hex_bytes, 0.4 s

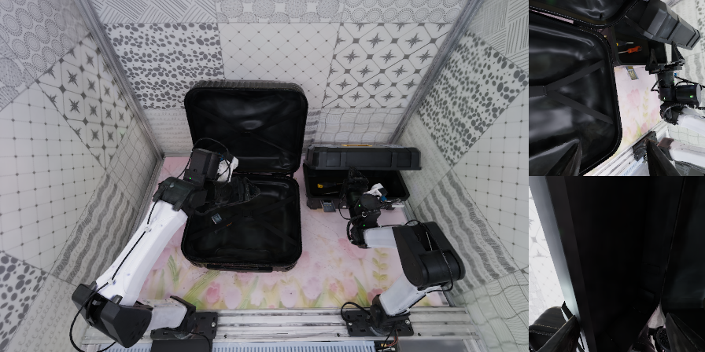R 320 697 557, 2 -3 100, -1 100 3, 74. L -46 583 398, 65 65 39, 75 -64 -17, 55. Camera 895, 0 78 62, 100 0 0

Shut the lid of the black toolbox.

8048EE73277D80A7F3324800800800800800800663
